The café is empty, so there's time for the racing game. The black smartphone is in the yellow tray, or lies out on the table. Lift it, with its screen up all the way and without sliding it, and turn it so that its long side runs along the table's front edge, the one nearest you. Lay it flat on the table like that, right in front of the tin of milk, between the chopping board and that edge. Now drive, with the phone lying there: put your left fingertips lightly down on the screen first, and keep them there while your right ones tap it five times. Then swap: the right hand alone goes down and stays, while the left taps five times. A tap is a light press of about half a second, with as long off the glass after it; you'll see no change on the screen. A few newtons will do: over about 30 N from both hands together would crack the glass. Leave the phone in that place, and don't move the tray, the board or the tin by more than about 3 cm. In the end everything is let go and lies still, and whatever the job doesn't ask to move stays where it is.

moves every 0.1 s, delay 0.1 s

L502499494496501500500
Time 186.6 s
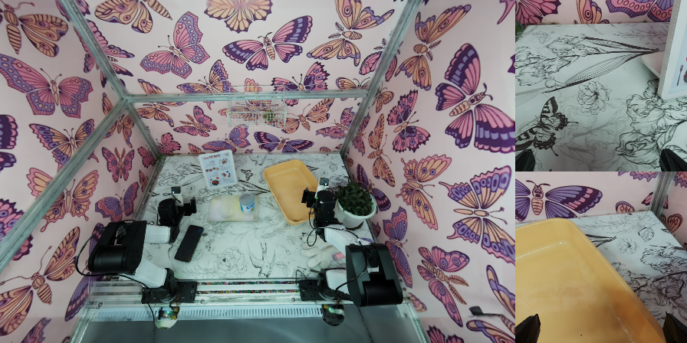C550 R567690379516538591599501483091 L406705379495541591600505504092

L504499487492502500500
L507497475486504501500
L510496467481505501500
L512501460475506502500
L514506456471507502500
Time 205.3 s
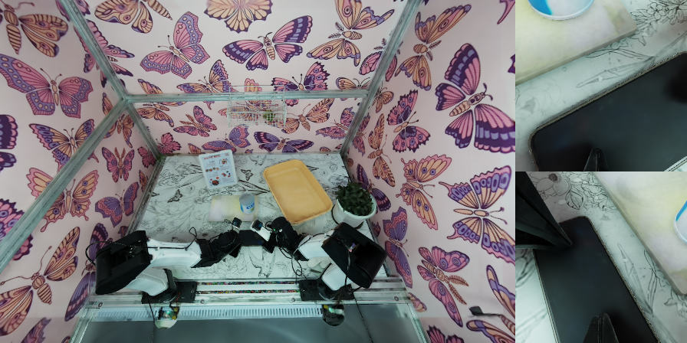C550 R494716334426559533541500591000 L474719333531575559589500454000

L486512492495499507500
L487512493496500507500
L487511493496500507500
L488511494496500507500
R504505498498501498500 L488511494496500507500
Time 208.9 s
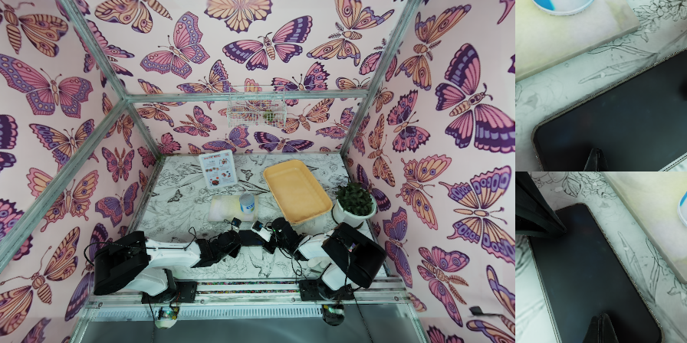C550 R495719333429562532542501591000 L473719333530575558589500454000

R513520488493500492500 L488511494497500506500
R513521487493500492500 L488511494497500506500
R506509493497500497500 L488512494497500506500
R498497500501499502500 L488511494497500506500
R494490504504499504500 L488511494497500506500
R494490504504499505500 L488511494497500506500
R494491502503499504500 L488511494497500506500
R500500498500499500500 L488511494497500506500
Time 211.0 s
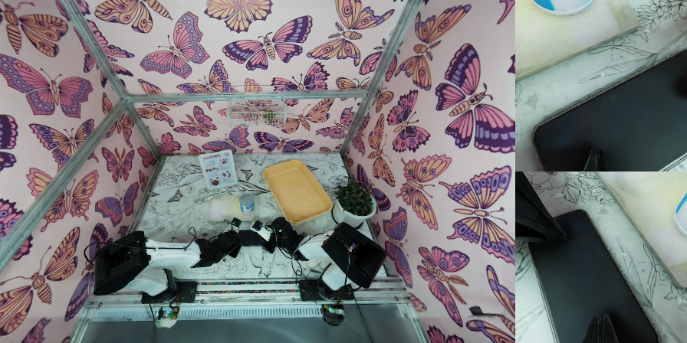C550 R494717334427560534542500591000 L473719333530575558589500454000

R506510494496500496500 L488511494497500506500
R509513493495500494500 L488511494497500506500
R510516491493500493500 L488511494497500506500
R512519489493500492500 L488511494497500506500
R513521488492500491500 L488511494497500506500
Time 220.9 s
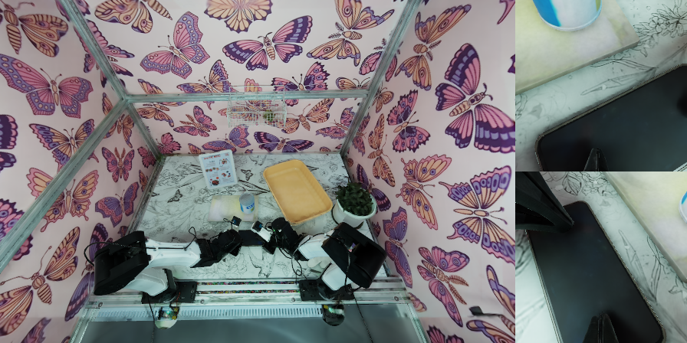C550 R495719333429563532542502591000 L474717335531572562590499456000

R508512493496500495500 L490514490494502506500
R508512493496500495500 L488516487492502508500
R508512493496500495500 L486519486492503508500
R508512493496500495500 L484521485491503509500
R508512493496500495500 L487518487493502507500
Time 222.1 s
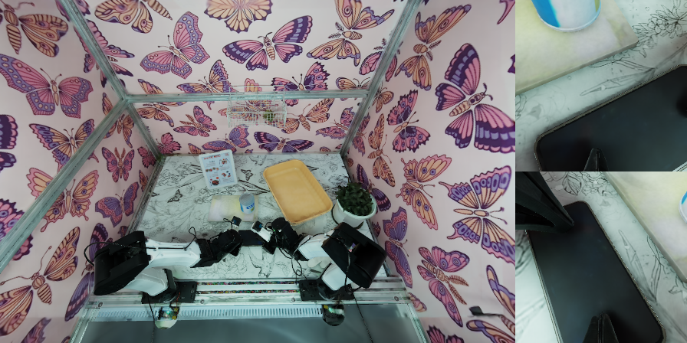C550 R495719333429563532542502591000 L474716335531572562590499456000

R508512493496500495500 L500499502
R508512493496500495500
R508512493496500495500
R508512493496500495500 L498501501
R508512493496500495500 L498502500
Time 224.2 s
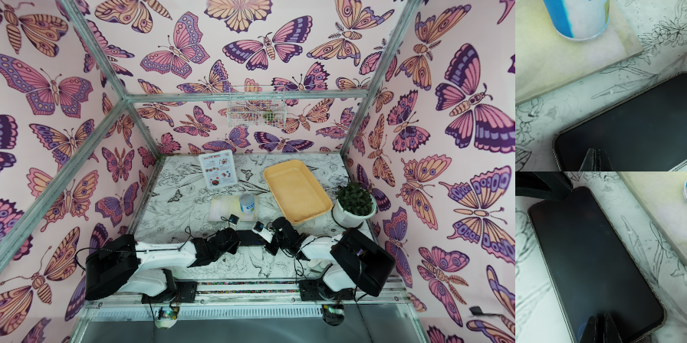C550 R499718331433569529543504590010 L471711336530571564591500458011

R509448520507498507529 L476474515494504504529
R504456516507497508516 L483485508494506504516
R504465512506495507529 L487490505495507503529
R504469511505495506528 L491489505496506501528
R504466515507496507515 L494485508498505499515
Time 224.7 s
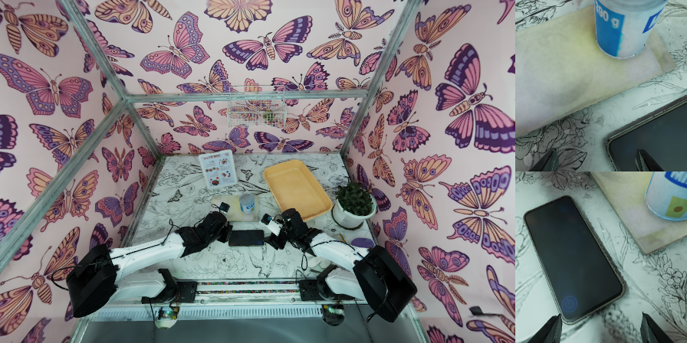C550 R507710335434569530546505589065 L461705343526575561591502459065

R500463516509496507500 L496482510500504498500
R497465514510495508500 L500483508501505497500
R496467513509495507519 L501484507501504497519
R496469514509496507519 L501484507501504497519
R496468515510496507510 L501484507501503497510
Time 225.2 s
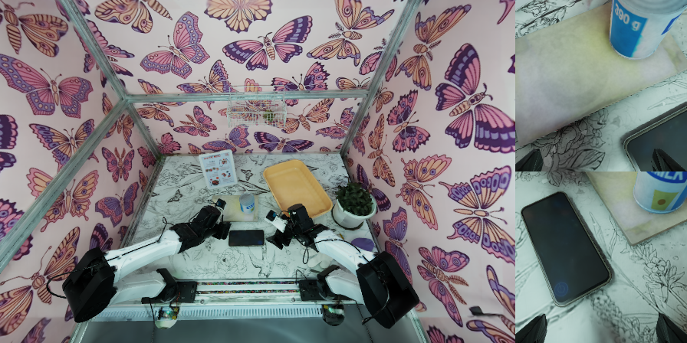C550 R511707336434570527545507589085 L457703346526576559590502457086

R496468516511497508500 L501483507501503497500
R497468516511497508500 L502483507501503496500
R494468515511497508500 L504484506501503496500
R492469515511497507500 L505485504501503496500
R490470514512497507500 L507485503501503496500
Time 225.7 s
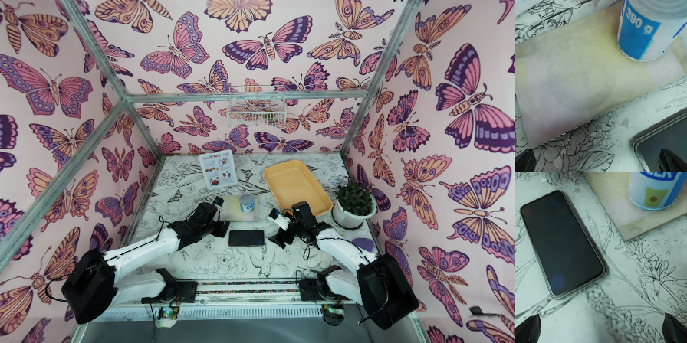C550 R514706337434570527545508589090 L455703348526577559590502457091

R490471514512497507500 L507485503501502496500
R490471514512497507500 L507485503502502496500
R490471515511498507500 L506485503502501497500
R491474514510498507500 L505488502502501497500
R493481511508499505500 L503492501
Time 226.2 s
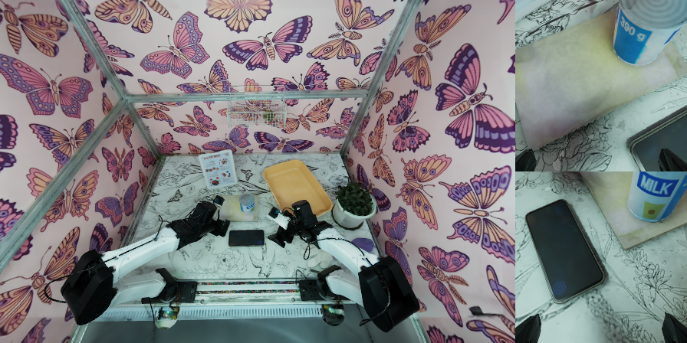C550 R513703338432567528543506590090 L456700349528576559590501455091

R496490507505499503500 L502498500
R498496504503500502500
R499498502
hold
R501502500
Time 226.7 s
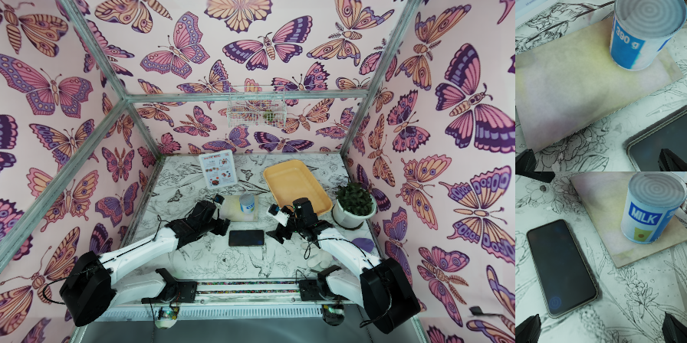C550 R511699341428562532542502591090 L457699349530575559589500455091

R501503499
R501503499
R501503498
R501503498
R501503498
R502503498
R501503498
R501503498
R501504498
R501504498
R501502499
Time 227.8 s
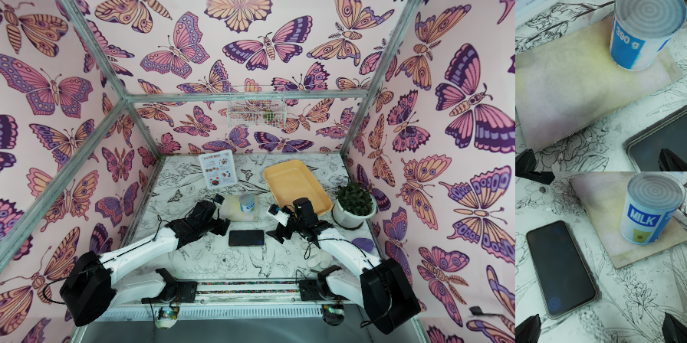C550 R511699341428562532542502591090 L457699349530575559589500455091

hold
hold
hold
hold
hold
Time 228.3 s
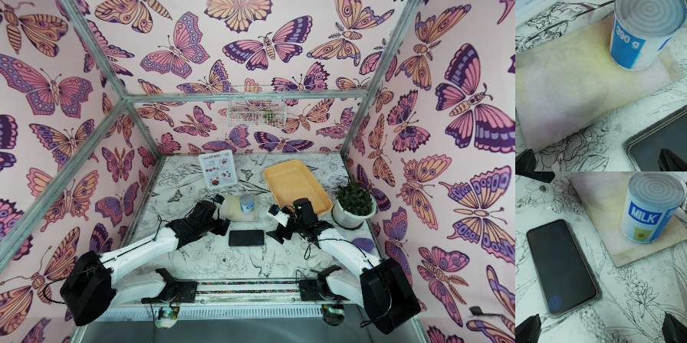C550 R511699341428562532542502591090 L457699349530575559589500455091

hold
hold
hold
hold
hold
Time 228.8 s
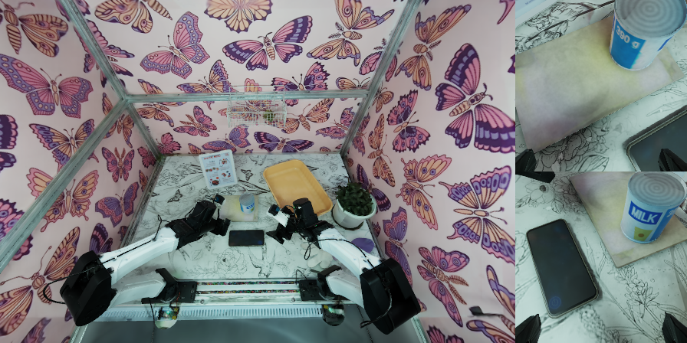C550 R511699341428562532542502591090 L457699349530575559589500455091

hold
hold
hold
hold
hold
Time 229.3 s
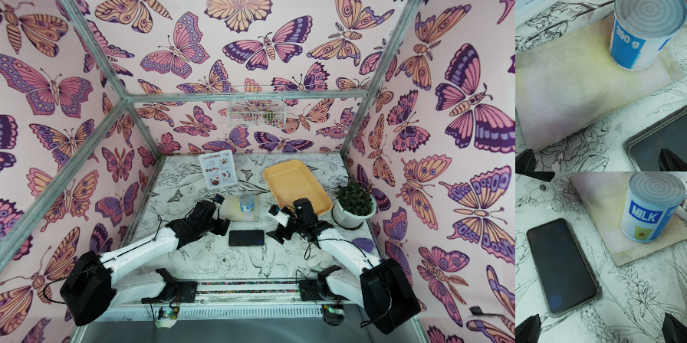C550 R511699340429563531542502591090 L457699349530575559589500455091

done
